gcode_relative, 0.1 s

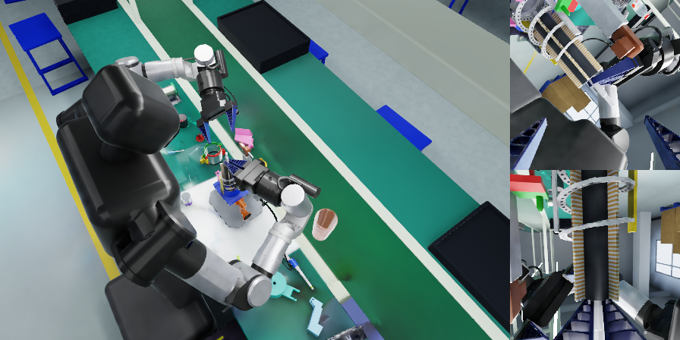R 285 16 320, -25 93 -28, -96 -27 0, 10. L 311 101 355, -30 -90 -32, 64 -44 63, 102. Camera 26 -536 1228, 29 45 -84, 83 -55 0

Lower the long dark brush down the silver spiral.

T1 G91 G1 X-0.1 Y0.1 Z-2.0 A0.0 B0.0 C0.0 S0.0
T2 G91 G1 X0.0 Y0.0 Z0.0 A0.0 B0.0 C0.0 S103.1
